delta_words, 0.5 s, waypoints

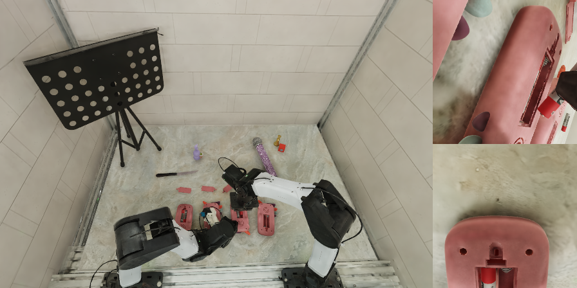R 127 854 365, 0 100 8, 100 0 9, 9. L 99 870 303, 58 56 58, 39 -83 41, 0. Camera 902, 2 78 63, 100 -3 0

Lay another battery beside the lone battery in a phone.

R right 3 down 7 near 3 tipnear 1 tipright 1 close 9 L left 2 down 3 near 1 tipnear 1 tipleft 1
